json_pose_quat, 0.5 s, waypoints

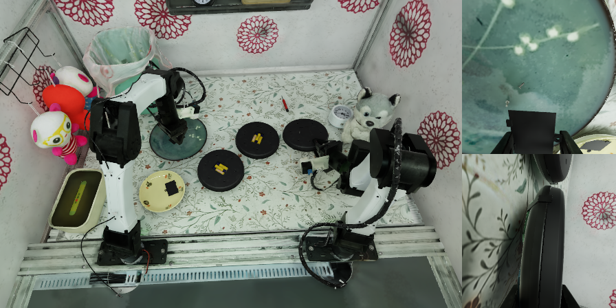R 341 -288 46, 83 42 -36, 33 14 93, 31. L 375 205 66, -13 -2 -99, -72 -68 11, 41. Camera -198 -1 832, 55 1 -84, -1 -100 -2
{"right": {"position": [0.341, -0.288, 0.046], "rotation": [0.293, 0.439, 0.697, 0.485], "gripper": 0.031}, "left": {"position": [0.375, 0.205, 0.066], "rotation": [0.035, 0.915, -0.398, -0.055], "gripper": 0.041}}

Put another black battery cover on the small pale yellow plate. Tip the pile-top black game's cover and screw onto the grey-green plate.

{"right": {"position": [0.341, -0.287, 0.046], "rotation": [0.292, 0.440, 0.697, 0.485], "gripper": 0.000}, "left": {"position": [0.312, 0.230, 0.102], "rotation": [0.018, 0.928, -0.372, -0.018], "gripper": 0.031}}
